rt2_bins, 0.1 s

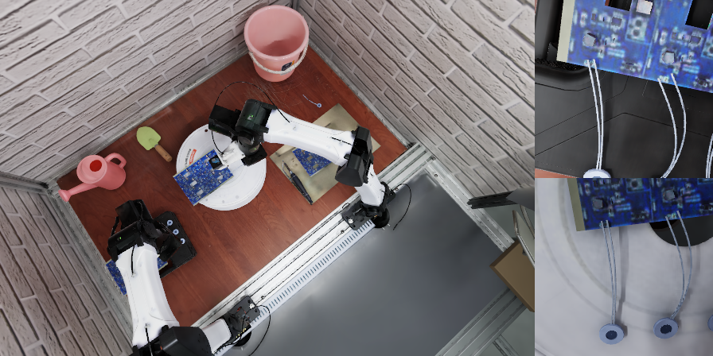R 371 -62 163, 5 13 -99, 99 -14 3, 29. L 314 284 110, -1 8 -100, 98 20 0, 36. Camera 145 41 918, 17 -14 -98, -63 -78 0

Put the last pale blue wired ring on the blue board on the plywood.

0 130 130 129 128 128 128 154 128 128 128 128 128 128 153
